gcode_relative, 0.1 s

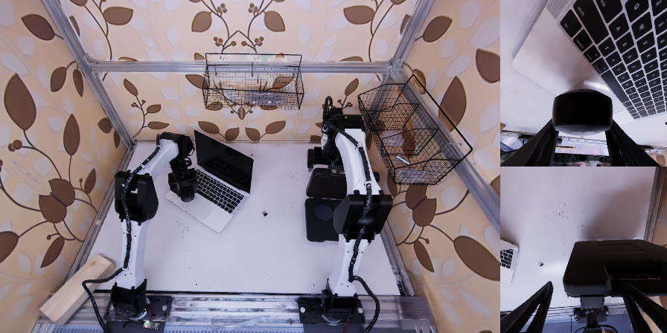R 406 -307 215, 15 -2 -99, -10 -99 0, 90. L 401 211 70, -21 -6 -98, 30 -96 -1, 57. Camera -130 -58 888, 63 2 -77, 1 -100 -1

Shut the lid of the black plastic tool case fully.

T1 G91 G1 X0.7 Y0.0 Z-2.6 A-0.1 B0.4 C0.0 S90.1
T2 G91 G1 X0.0 Y0.0 Z0.0 A0.0 B0.0 C0.0 S16.3
